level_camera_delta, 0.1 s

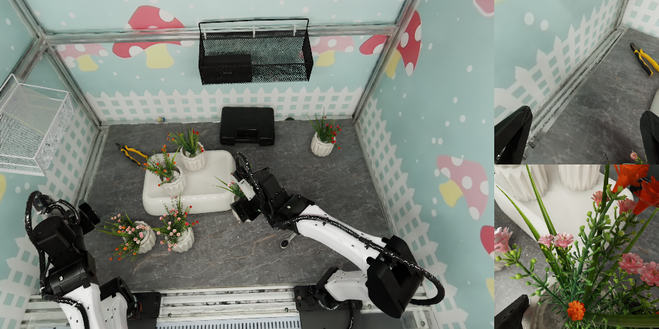R -5 792 409, -51 69 51, 71 0 70, 86. L -495 725 324, -55 37 75, 81 0 59, 91. Camera 957, 1 83 56, 100 -1 0

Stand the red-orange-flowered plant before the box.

R469492475507489505478 L500500500500500500501
